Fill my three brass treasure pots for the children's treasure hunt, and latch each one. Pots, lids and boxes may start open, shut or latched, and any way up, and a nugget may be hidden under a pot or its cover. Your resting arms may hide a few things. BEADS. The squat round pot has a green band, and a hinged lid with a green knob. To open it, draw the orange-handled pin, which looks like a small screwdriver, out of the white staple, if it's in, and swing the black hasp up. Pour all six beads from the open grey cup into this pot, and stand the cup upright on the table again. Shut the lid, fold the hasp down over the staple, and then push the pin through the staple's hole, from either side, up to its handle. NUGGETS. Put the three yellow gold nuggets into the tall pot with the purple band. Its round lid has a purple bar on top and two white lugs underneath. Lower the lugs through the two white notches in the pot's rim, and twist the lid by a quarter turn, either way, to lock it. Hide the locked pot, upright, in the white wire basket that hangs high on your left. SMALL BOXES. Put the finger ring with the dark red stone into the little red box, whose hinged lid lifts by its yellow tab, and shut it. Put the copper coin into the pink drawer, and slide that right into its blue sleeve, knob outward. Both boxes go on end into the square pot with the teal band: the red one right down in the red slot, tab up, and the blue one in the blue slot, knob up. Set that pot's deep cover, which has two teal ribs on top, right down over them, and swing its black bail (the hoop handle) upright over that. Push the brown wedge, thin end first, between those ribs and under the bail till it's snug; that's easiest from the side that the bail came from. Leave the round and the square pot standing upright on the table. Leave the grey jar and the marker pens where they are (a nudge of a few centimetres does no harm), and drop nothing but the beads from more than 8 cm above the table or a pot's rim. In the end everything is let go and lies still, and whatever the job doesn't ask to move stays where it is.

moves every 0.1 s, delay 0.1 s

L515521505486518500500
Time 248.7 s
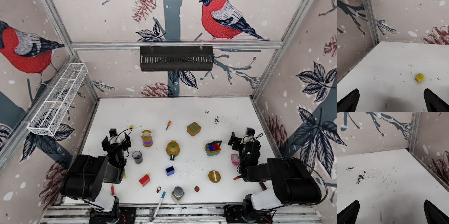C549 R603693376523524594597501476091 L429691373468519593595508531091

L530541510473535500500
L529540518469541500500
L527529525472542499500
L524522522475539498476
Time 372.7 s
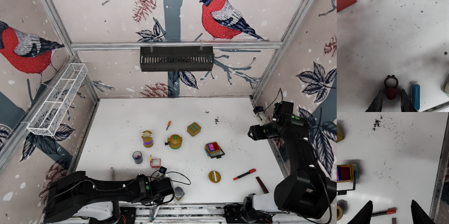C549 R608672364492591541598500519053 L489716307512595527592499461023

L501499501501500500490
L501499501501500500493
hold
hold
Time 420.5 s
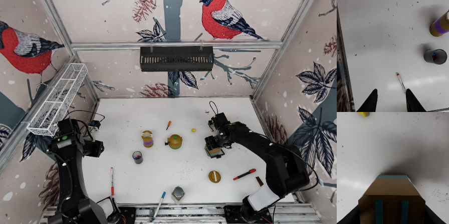C549 R564702364493597524596500527074 L420671342506591542599500485040

R500502499499500500514
R499498500
R499496501
R499497501
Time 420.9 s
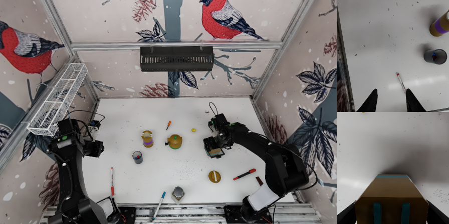C549 R564704363493597522596500527090 L420671342506591542599500485040

R500497501
R500497501
R500497501
R499497501
R499497501
R500497501
R500497501
R500497501
R500498501
hold
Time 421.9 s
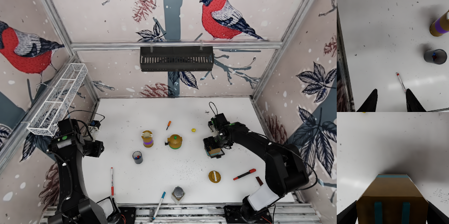C549 R564703363493597522596500527090 L420671342506591542599500485040

hold
hold
R496482502503495501500
R492464504505490502500
R501469486508482504500
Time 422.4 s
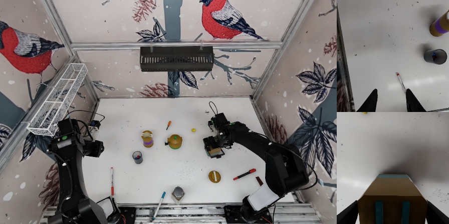C549 R564701364493597523596501529090 L420671342506591542599500485040

R512483466509477505500
R522502449507477504492
R525511450506480503492
R515509467506483503484
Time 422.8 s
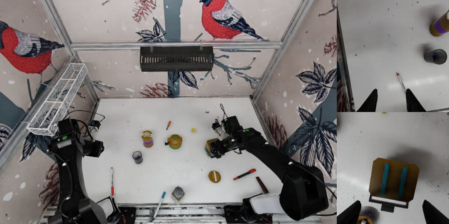C549 R569695354483594529589502545085 L420671342506591542599500485040

R508506479506485503484
R502505488505487503484
R501507489504489503484
R499506493506488503484
